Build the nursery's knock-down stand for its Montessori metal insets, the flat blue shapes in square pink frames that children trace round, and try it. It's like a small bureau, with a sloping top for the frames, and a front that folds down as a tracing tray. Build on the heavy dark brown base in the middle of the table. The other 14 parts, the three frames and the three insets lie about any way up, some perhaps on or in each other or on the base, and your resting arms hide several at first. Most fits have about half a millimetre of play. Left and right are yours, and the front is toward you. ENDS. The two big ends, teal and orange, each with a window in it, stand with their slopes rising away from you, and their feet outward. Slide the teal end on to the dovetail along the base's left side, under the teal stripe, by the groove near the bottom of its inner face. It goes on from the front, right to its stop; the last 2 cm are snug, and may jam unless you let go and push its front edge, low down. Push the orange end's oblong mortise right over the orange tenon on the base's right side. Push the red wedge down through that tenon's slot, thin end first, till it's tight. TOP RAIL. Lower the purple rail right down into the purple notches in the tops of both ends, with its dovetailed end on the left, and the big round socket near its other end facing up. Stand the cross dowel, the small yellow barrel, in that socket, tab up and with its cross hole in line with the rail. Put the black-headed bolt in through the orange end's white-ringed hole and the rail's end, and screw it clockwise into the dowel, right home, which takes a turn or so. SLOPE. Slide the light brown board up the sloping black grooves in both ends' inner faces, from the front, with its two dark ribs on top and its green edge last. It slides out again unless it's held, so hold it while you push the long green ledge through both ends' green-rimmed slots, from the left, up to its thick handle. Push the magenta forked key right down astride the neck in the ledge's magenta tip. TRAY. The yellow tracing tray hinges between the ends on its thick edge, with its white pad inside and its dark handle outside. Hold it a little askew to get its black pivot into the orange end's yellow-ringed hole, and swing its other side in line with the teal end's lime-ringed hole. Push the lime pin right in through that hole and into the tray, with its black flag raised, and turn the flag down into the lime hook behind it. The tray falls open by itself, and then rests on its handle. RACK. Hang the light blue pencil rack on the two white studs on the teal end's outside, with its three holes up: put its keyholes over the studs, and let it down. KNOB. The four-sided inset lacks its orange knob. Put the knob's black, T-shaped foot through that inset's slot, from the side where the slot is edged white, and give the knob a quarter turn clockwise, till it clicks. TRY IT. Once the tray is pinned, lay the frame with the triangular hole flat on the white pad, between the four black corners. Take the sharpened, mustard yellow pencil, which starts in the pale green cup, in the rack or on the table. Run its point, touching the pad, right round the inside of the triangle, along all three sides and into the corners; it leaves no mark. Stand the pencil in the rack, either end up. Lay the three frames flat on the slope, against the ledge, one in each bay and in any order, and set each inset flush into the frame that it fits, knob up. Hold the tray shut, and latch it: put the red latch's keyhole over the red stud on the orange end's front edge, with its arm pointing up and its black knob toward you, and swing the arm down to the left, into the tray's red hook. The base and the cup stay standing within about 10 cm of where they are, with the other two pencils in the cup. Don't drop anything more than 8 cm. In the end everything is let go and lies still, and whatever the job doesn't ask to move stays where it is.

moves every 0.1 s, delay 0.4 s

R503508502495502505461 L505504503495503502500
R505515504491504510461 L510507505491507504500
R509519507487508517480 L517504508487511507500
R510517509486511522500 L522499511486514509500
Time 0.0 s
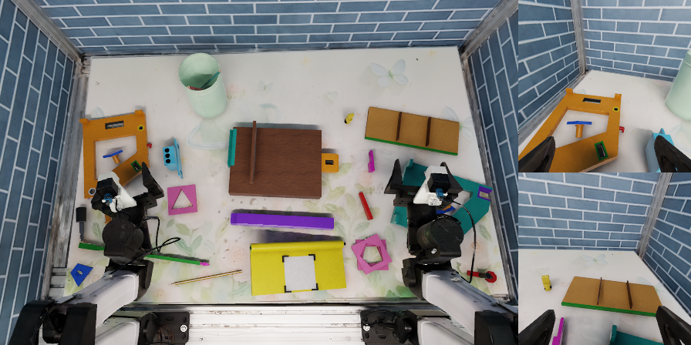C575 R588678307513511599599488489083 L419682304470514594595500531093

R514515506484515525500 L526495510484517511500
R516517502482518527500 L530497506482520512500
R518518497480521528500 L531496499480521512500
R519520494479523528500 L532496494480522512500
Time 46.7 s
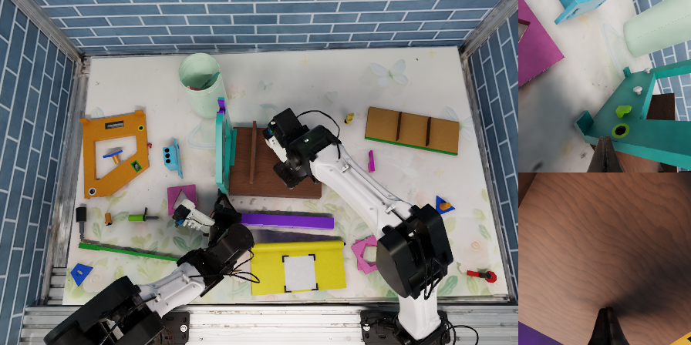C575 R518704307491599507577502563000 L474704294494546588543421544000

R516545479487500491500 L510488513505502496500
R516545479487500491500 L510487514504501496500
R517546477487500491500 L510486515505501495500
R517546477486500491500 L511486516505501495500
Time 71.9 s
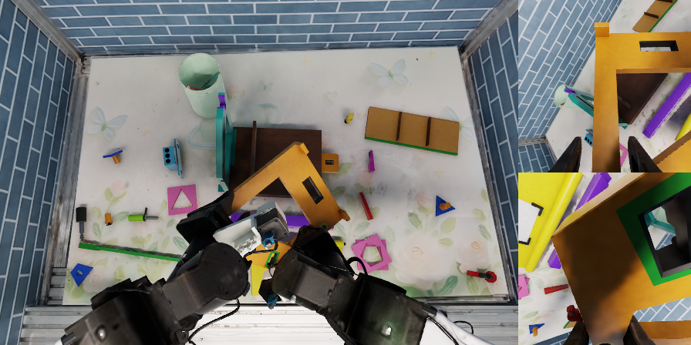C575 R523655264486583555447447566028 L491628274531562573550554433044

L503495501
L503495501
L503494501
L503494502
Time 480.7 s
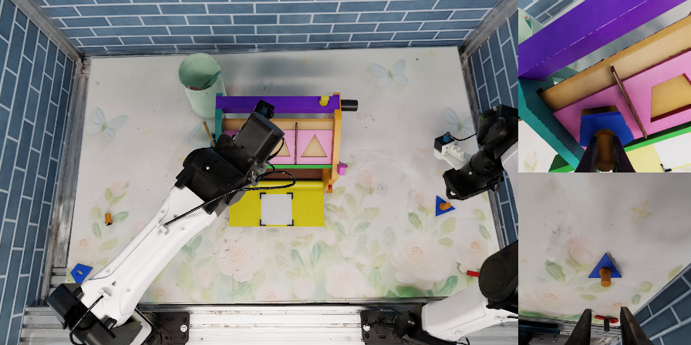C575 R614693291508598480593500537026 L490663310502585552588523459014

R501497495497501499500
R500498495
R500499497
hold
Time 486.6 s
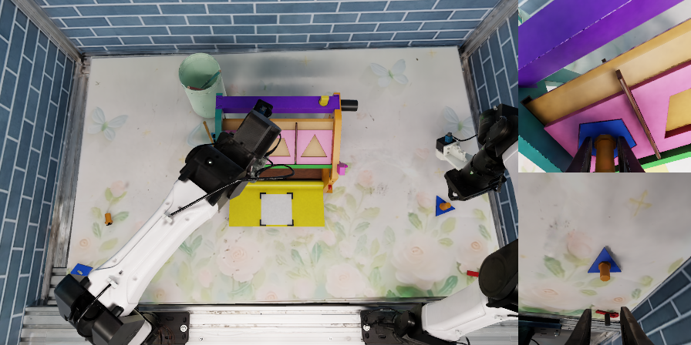C575 R615692289509597477593500536026 L489668313501586551588524458025

L501496500
L501496501
L500496501
L500496501
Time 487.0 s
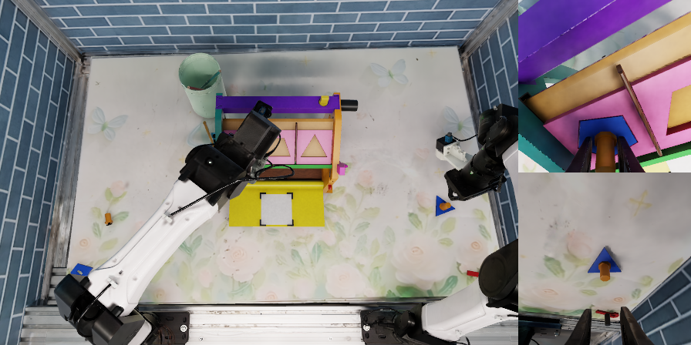C575 R615692289509597477593500536026 L488668312500587550588524458025

L501496501
L501496501
L501496501
L500496501
L500496501
L500497501
L501498500
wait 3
R500506500501500500513 L501484492501499499520
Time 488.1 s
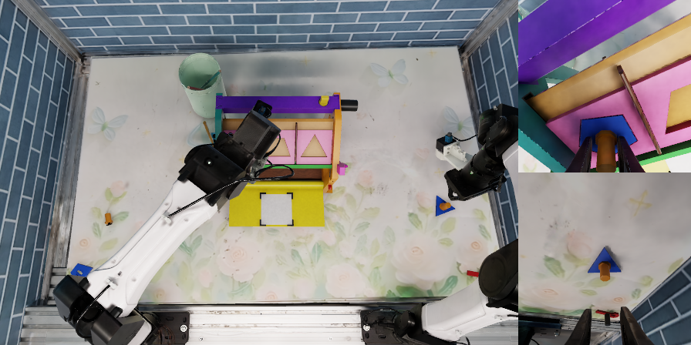C575 R615692289509597477593500536026 L489667312501586551588524458025

R499511500502501499513 L503468483502499498520
R499515499502501499507 L487469480502495496511
R499515496 L472480478500491494500
R501510497501501500500 L454505479498488495500
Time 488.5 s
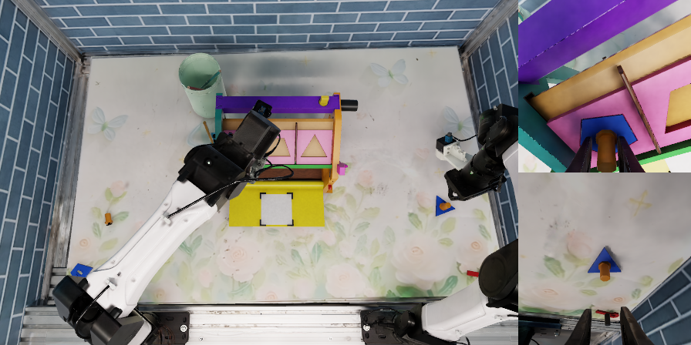C575 R615693290509597478593499535032 L488667312501586550588524458033

R501507498 L446527481495487496500
R500506497 L444539483494487497500
R500506495 L448538486496488495500
R499505495 L448534487499488494500
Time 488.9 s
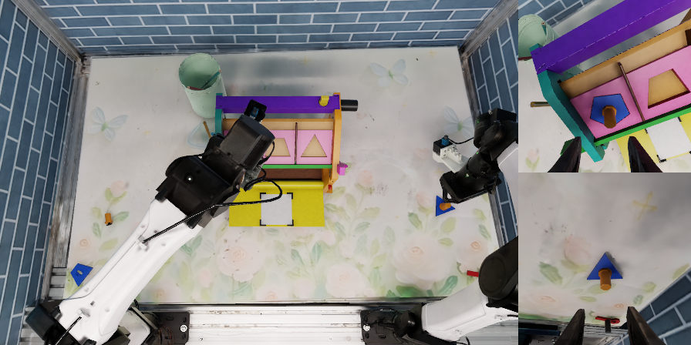C575 R615697289510597478593499535039 L481657304504584554592519465044

R500502496 L447531486501488492500
R500501496 L446530485503488492500
R500501496 L445530485504488492500
R500501495 L447531485504489493500
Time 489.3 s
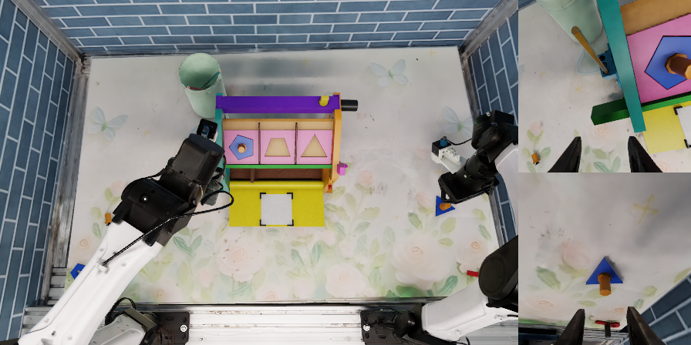C575 R615698289510597479593498535039 L460667297498587550596515478044

R500500496 L448532484505490494500
R500499497 L451533485505491495500
R501497499 L453533485505492495500
R500497500 L456531487506493496500
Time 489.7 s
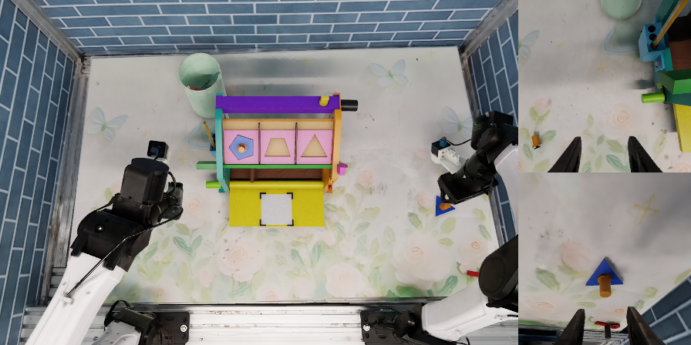C575 R615699289510597478593499535039 L442675291496586552599509493044

R500497501 L458530487506494497500
R500497501 L460528488506495498500
L461525489507496498500
L464523489507496499500
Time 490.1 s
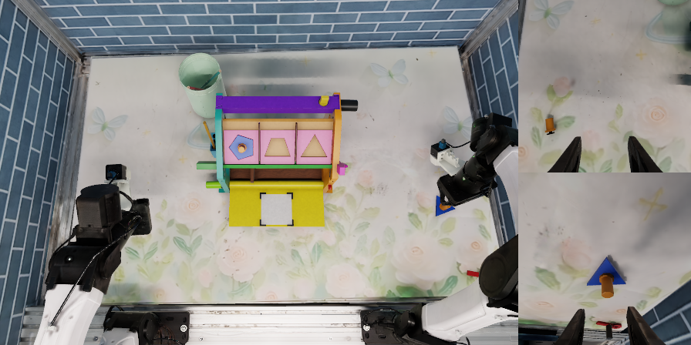C575 R615699288509597478594499535039 L422685282491583555599504511044

L466522488507497500500
L474519491506498501500
L478517492506498501500
L488516498504500501500
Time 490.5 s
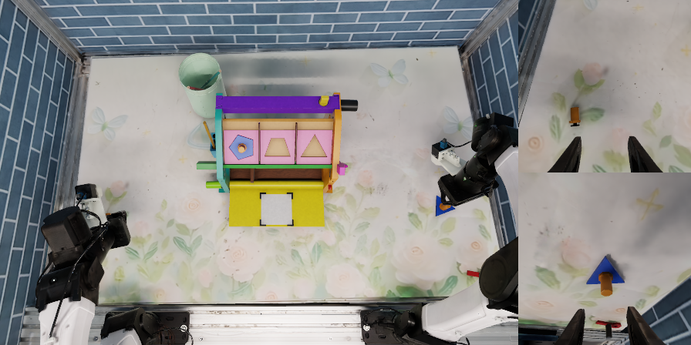C575 R615699288510597479594499535039 L408692277486581557598501522044

L494517502503501500500
L499516505502502499500
L501517505
L502515503
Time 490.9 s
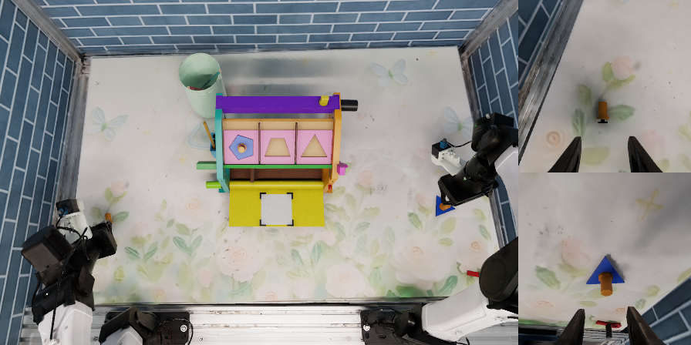C575 R615699288510597479594499535039 L400696272481578559596501529044

L502514502500502498500
L503512501
L504511500
L503510499
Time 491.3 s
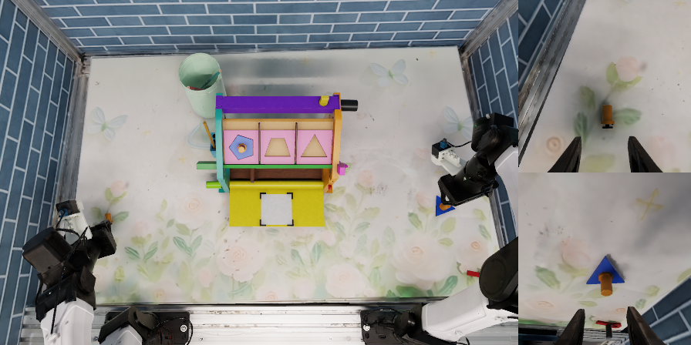C575 R615699288510597479594499535039 L399699274481577561596502528044

L504510498
L504510498
L503509498
L501506499
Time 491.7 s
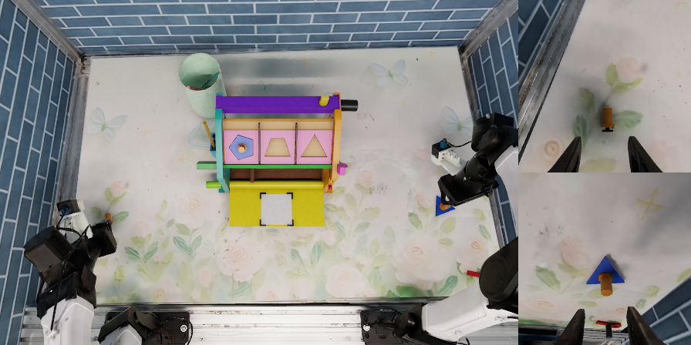C575 R615699288510597479594499535039 L399699274481577561596501528044

hold
hold
hold
hold
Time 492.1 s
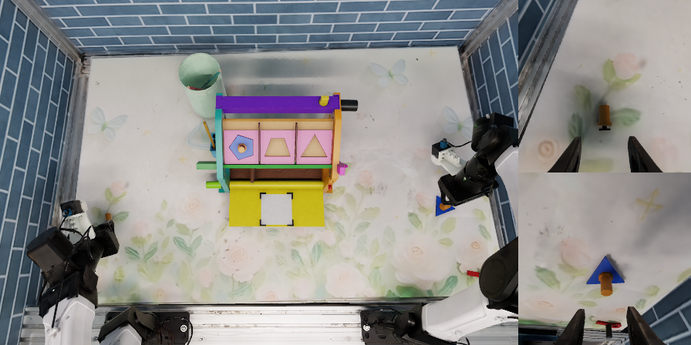C575 R615699288510597479594499535039 L400702274484578560596500526044

hold
R502506499499499500500 L499505501500499500500
R503512498 L498509503500498501500
R504518497498499500500 L498514504
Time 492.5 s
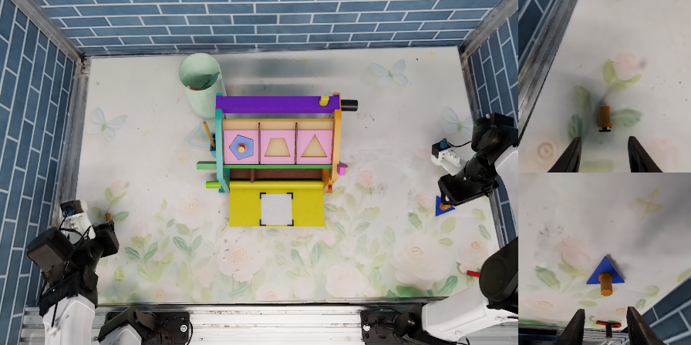C575 R615699288510597479594499535039 L400702274484578561596500526044

R504523494497499500500 L497514505500497501500
R504526493496499501500 L495513508501497502500
R504529493496499501500 L495511510501498502500
R503528494496499501500 L495509509501498502500
R502527494496498501500 L496507508501498502500
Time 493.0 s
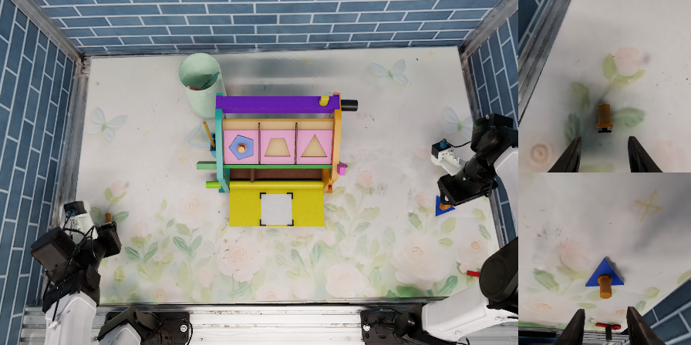C575 R615700288510597479594498535039 L400707274484579559596499527044

R502521494497498501500 L497504506
R502518494497498501500 L498503504
R502515494497498501500 L498500502
R501514495496498501500 L498499502
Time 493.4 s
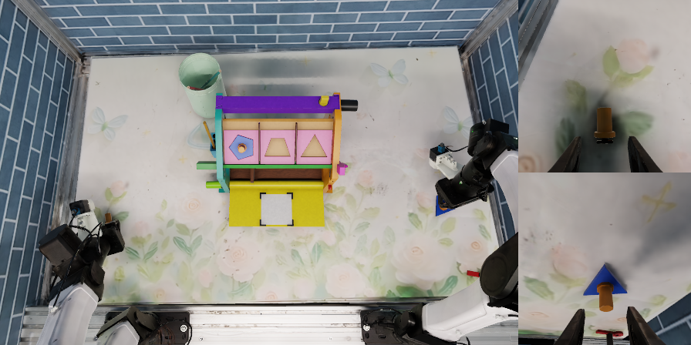C575 R616705287509597478594499534039 L399712276484579559596499527044

R501513495496498501500
R500512495496498501500
R500512495496498501500
R501512495496498501500
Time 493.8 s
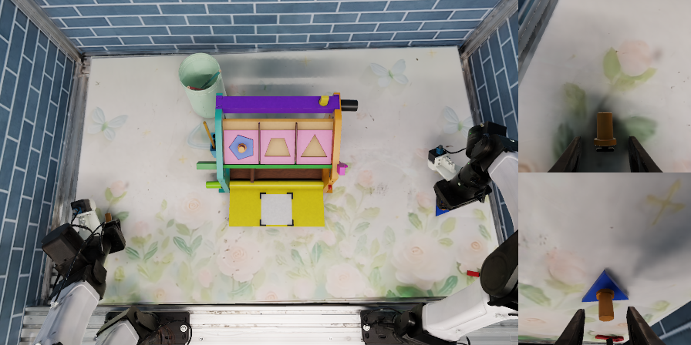C575 R616706287509597479594498534039 L399712276483578560596500527044

R501511495496499501500
R501507496
R501503497
hold
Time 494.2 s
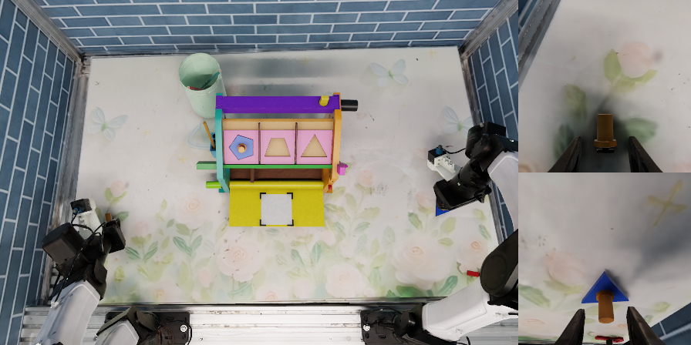C575 R616708287509597477594500535039 L399712276482579559596500528044

hold
hold
hold
R500499500501500500461 L500500500500500499460
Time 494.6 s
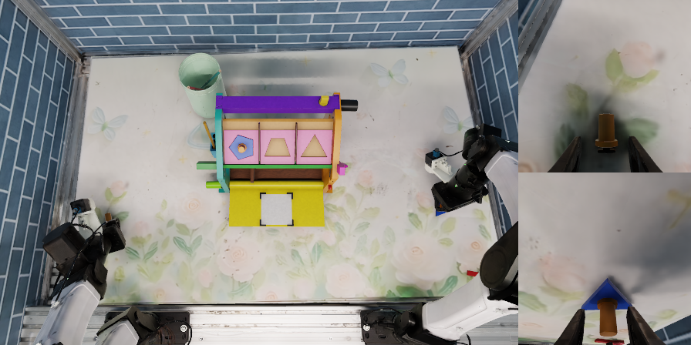C575 R616710286509596475594501535039 L399712276482579559596501529044

R500499500501500500461 L500500500500500499460
R500499500501500500484 L500500501500500499478
R500499501501500500487 L500499501500500500483
R500499501501500500487 L500499501500500500483
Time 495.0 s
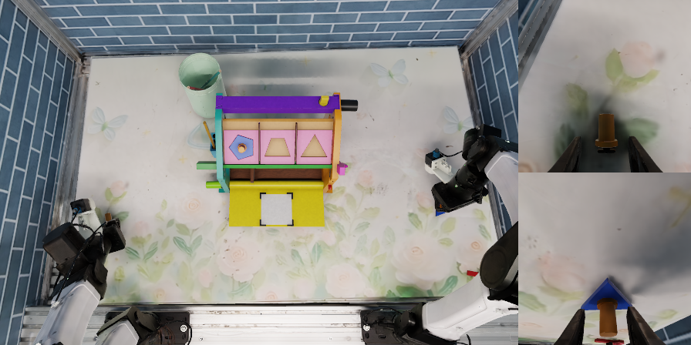C575 R616710286509596475594501535015 L399712276482579559596501529020

R500499501501500500487 L500499500500500500483
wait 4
R501482500 L503489502500502499490
R502465500501499499490 L505478503500504499490
R489449509502491499490 L518468504502512499490
R475438520505482498490 L532466502503520498490
R463437522505476497490 L553480493503530497490
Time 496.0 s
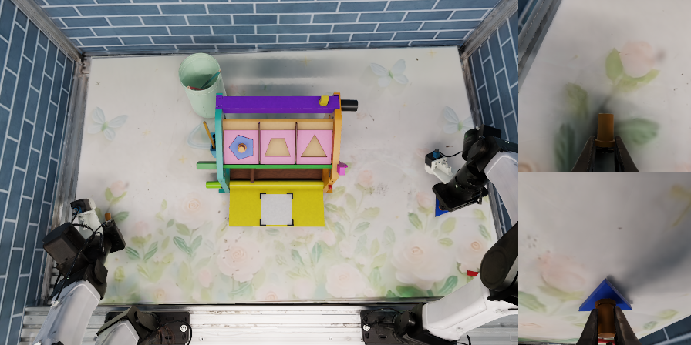C575 R616710285509596475594501535013 L399712276482579558596500529018

R455442519504472497490 L566492485502536496490
R456447517503472496490 L571497486504539496490
R460450518503472494490 L571499486505540497490
R459450522504470492490 L570498489507540498490
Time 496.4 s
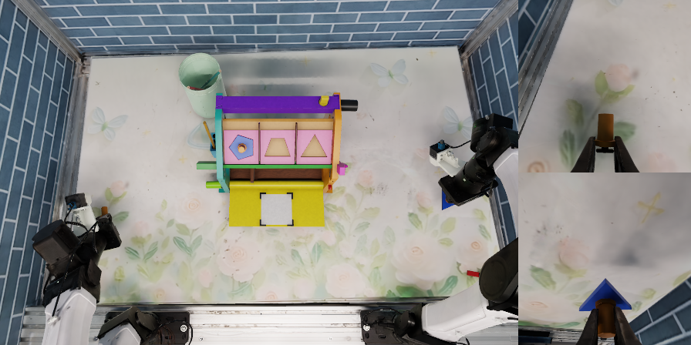C575 R612695291514598483588496547013 L404699279489574566599500516018

R458449525506469490490 L570496492510541498490
R456449526507468488490 L570496492511541498490
R456451527508468487490 L570496492512541497490
R454455526508469486490 L569494491515541497490
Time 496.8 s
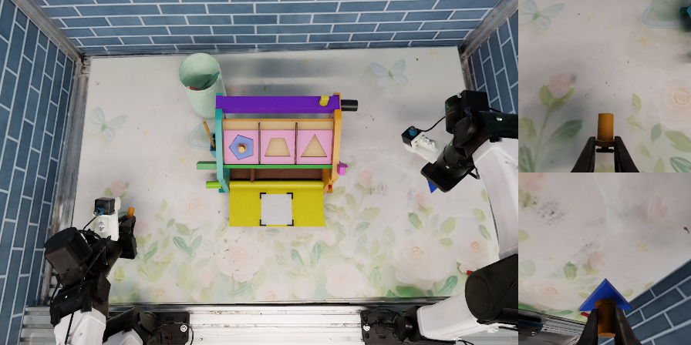C575 R597681299521598495570489571013 L424695277516569571598500478018

R452460526507470485490 L568492491516541496490
R448466523507470484490 L567491490517540495490
R444470520508470484490 L567489489518540494490
R440474513509470485490 L566489488519540493490
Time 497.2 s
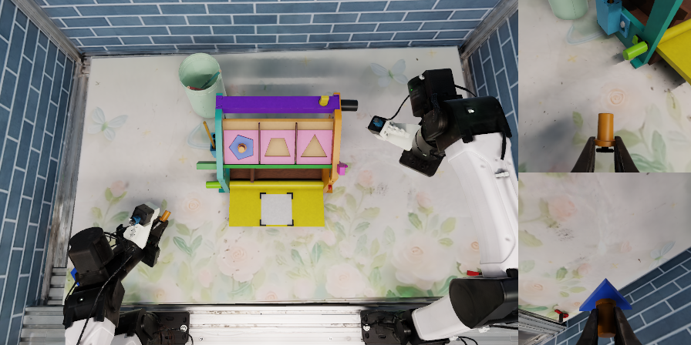C575 R581664308529594516540473588013 L445693275546561564580502440018

R437475511511470486490 L565488487520540492490
R434484504512471487490 L560490489519537491490
R432491500513471488490 L556490491519534490490
R439502492511474490490 L550488494519530489490
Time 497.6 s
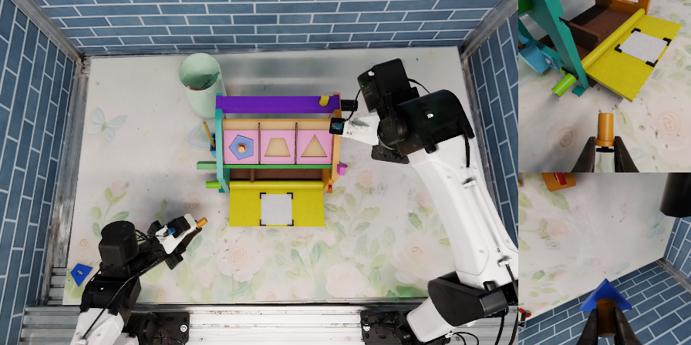C575 R562654313532588534505462593013 L466693271572552545549507413018

R447504486511477492490 L546488495519527489490
R461501487511482496490 L537490494516522490490
R470498490511486498490 L531493493514519491490
R480497498510491500490 L523494493511515492490
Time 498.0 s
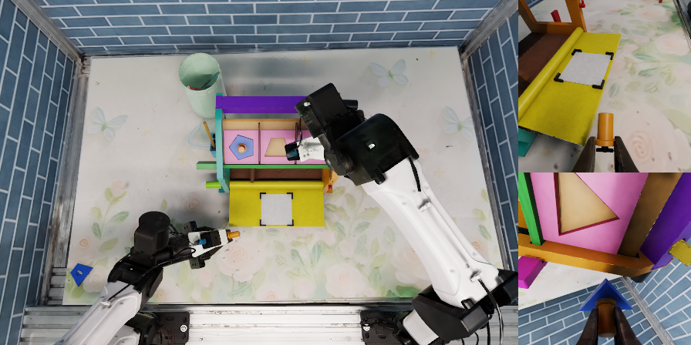C575 R539656310528582550466460585013 L485697266588545518514512402018

R486498504509495501490 L518495494509512493490
R492498509507498501490 L513495494507509494490
R495497510506500502490 L510495494506508495490
R496496510506500502490 L508496495505507496490
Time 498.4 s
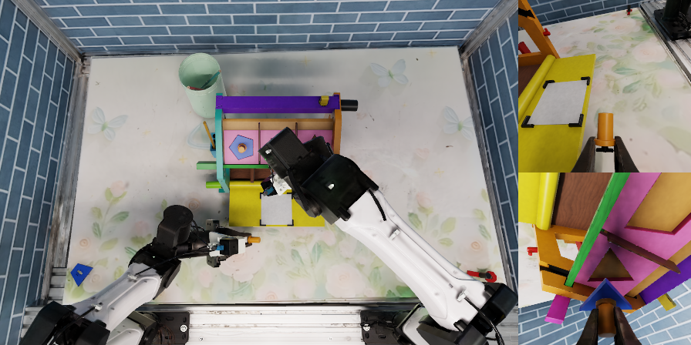C575 R531660304523579557452459577013 L494698265592539507499519402018

R497498508505501501490 L507497495504506497490
R497497506504501501490 L505497495503505497490
R498494506504501501490 L503497495502504497490
R498494506504501501490 L502497496502504497490
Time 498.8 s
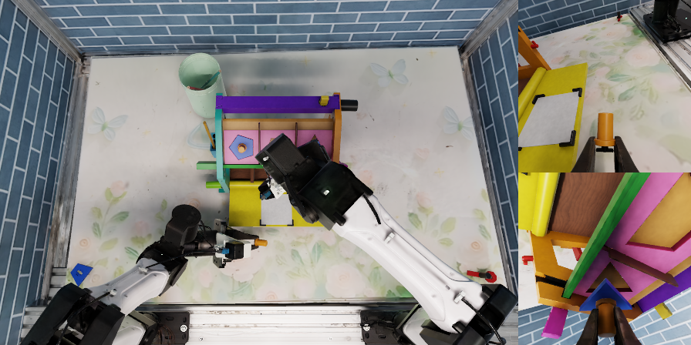C575 R530663306522578559450457575013 L497698263593537503494522403018

R498494505504501501490 L501498496502503498490
R498494505504501501490 L501498496502503498490
R498494504504501500490 L501498497502503498490
R498495504503501500490 L501499497501503498490
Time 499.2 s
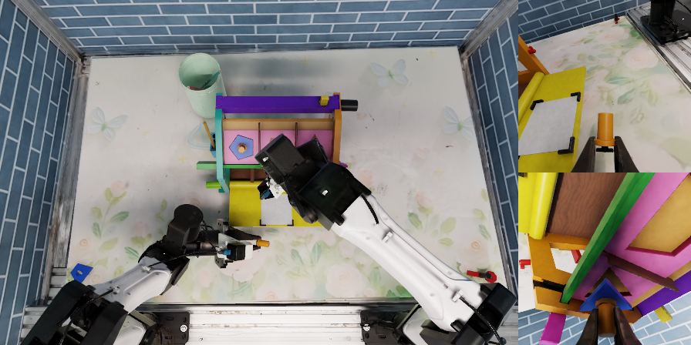C575 R530663306522578559450457575013 L498697263593536501493523403018

R499495503 L500500497
R498496502
R498497502
R497497501
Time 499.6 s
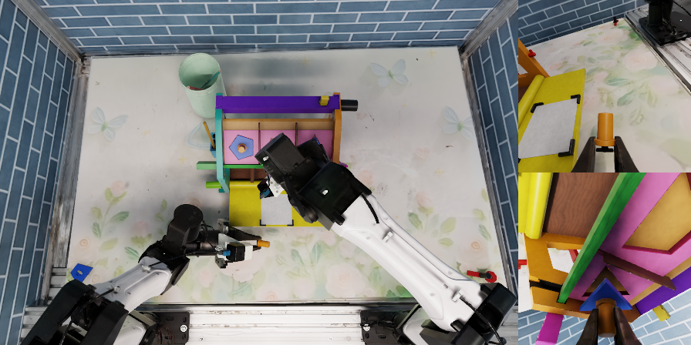C575 R530663307522577560450456575013 L498697263594534500491524403018

R498498501
hold
hold
R500502500
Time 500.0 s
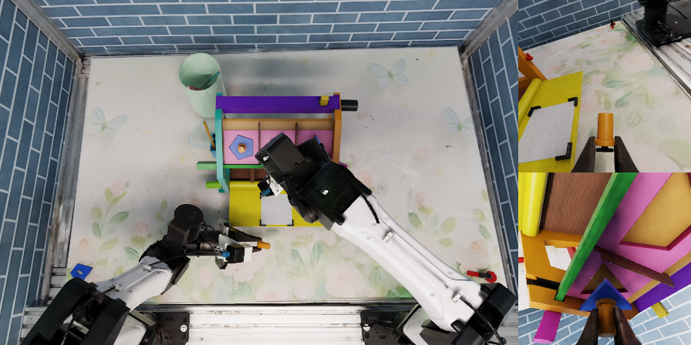C575 R530662307522576561451455574013 L498697262594533499490525404018

R500502500
R500502500
R499502500
R499502500
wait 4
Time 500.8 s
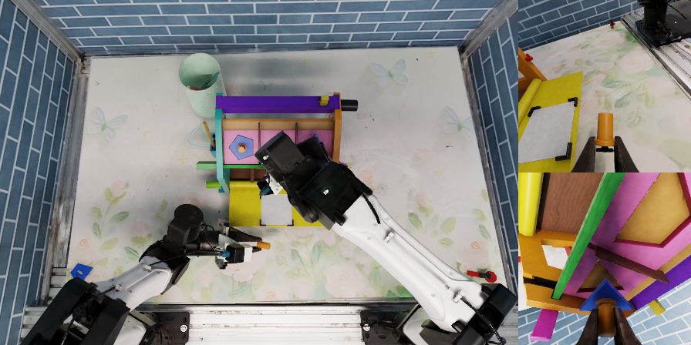C575 R529662308522576562451454574013 L498697262594533499490525404018

R501507500498499500490
R502514502496498499490
R501514501496498499490
R500514500496498499490
R500511499497498499490
R500509498497498499490
R500508498497498499490
R501508498497498499490
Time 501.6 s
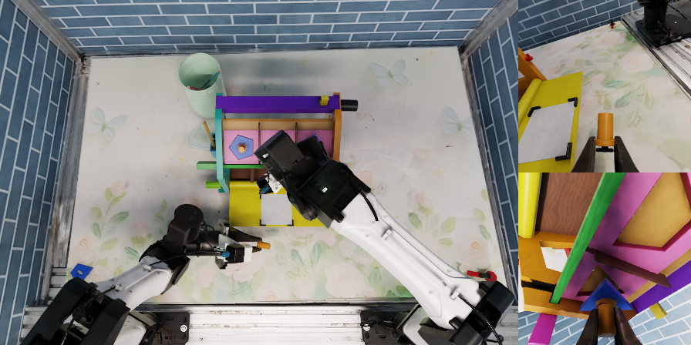C575 R529663308522576561451455575014 L498697262594533499490525404018

R501507498
R501505499
hold
hold
hold
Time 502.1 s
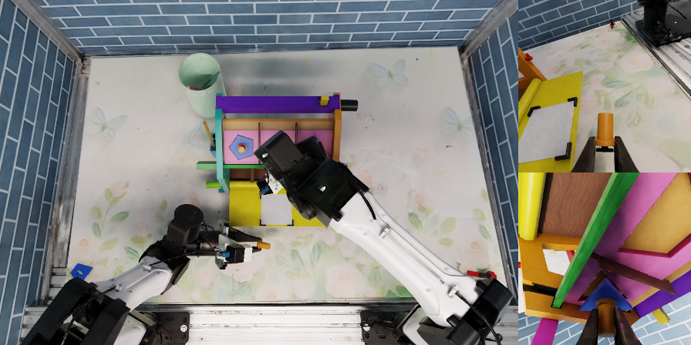C575 R529665308522577559450457575014 L498697262594534498490525404018

hold
R500502502
R500503503501500501490
R500505504
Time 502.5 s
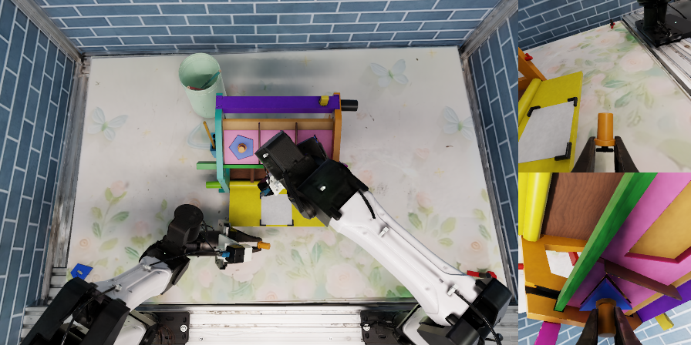C575 R529665308521578559450457575014 L498697262594534498490525404018

R500506504
R499505504
R499506504
R499504503
R499504503
R500500500
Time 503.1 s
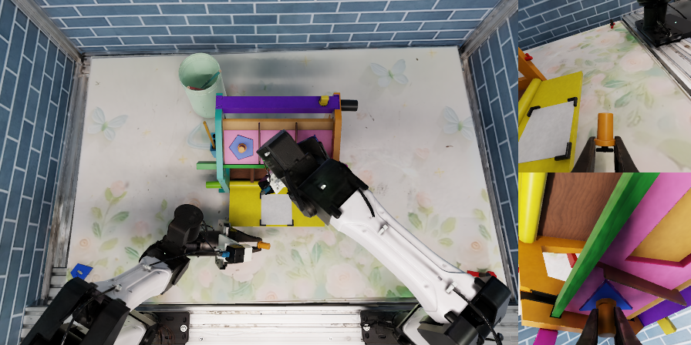C575 R530667309521577560450456575014 L498697262594534498490525404018

hold
hold
hold
R500500500500500500514
R500500500500500500512
R500500500500500500510
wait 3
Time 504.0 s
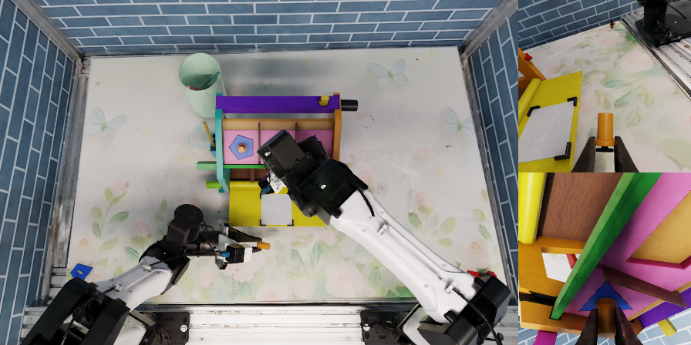C575 R530667309521577560450456575025 L498697262594534498490524404018

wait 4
R496486489500501502508
R491471478501502504508
R488474469499507514500
R485482463497512523500
R491496468494520534500
R493505475492525541500
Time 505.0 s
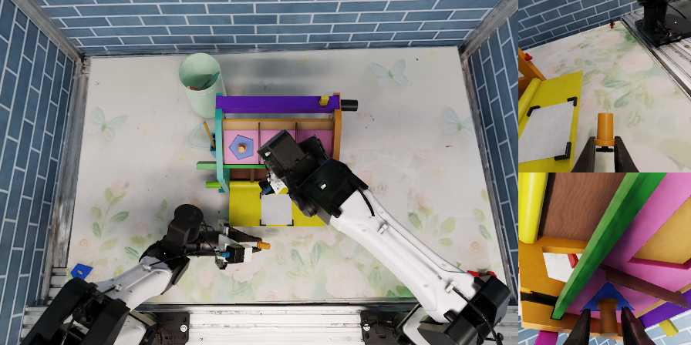C575 R530666308522578558450458575032 L498697262594534498490524404018

R490512477489528543500
R485513479488529544500
R480511478487529545500
R478509477486529546500
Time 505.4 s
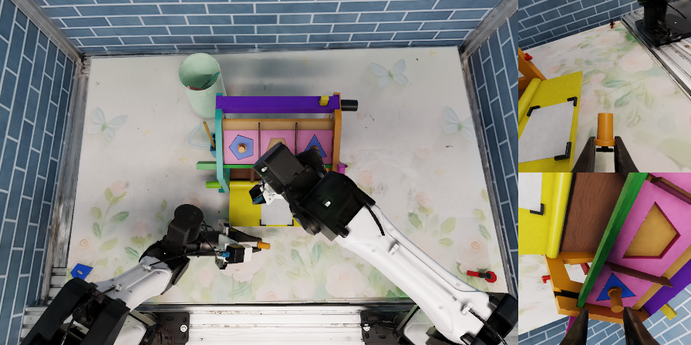C575 R525664298509585553471452583032 L498697262594534498490525404018

R477505477484529546500
R476503479483529546500
R475502479480529545500
R475502478478528544500
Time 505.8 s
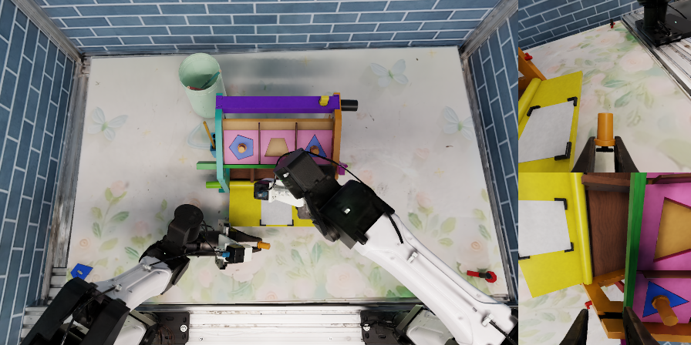C575 R524673289488592538517464592032 L498697262594534499490525404018

R474500478476527543500
R474498477474526543500
R474496478472525542500
R474494478471523541500
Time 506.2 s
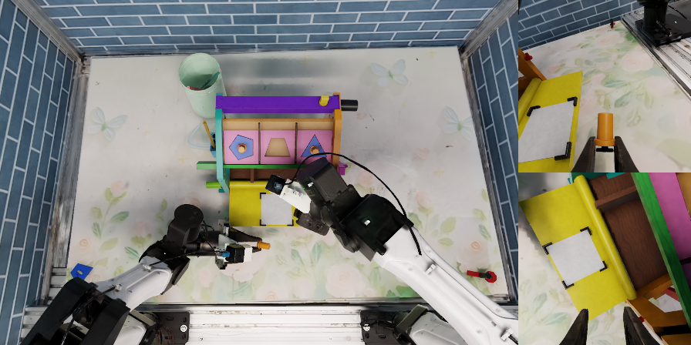C575 R521677282467590528548491587032 L498697262594534499490525404018

R474494478469521539500
R475493477467518538500
R478493478467515535500
R481492478468513532500
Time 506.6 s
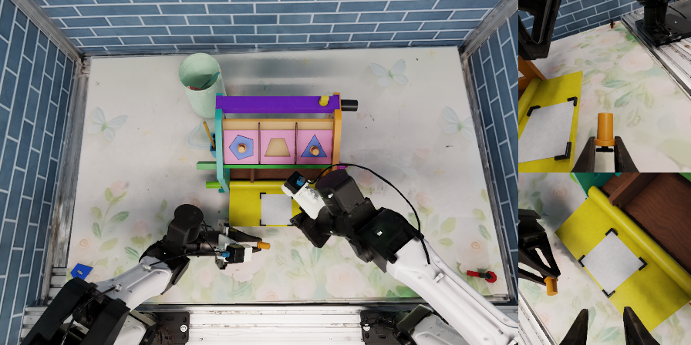C575 R517683273441579514566538564032 L498697262594534499490525404018

R484490481474510527500
R486488484479507522500
R485487491488504517500
R484488496494502513500
